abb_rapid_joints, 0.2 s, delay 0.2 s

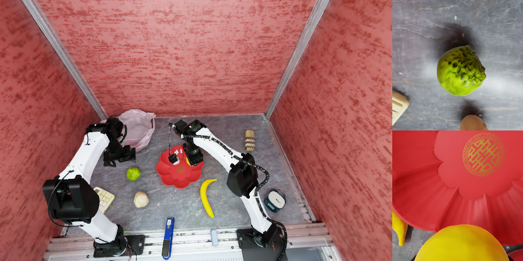R joints 39 129 126 -85 0 -71, 335 -21 134, 3 2 -100, 93 36 3, 58. L joints 0 101 91 -81 0 -12, 318 306 160, -2 0 -100, 21 -98 0, 89. Camera -62 -17 865, 62 -3 -78, -5 -100 0
T_ROB_R: MoveAbsJ [39.4,128.6,125.5,-84.7,-0.4,-71.2], vmax, fine, tool0;
T_ROB_R: g_MoveTo 58.4;
T_ROB_L: MoveAbsJ [0.2,100.5,91.4,-81.1,0.1,-12.0], vmax, fine, tool0;
T_ROB_L: g_MoveTo 88.7;

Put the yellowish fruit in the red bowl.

T_ROB_R: MoveAbsJ [43.9,134.0,117.9,-74.2,-0.2,-63.9], vmax, fine, tool0;
T_ROB_R: g_MoveTo 17.6;
T_ROB_L: g_MoveTo 89.7;
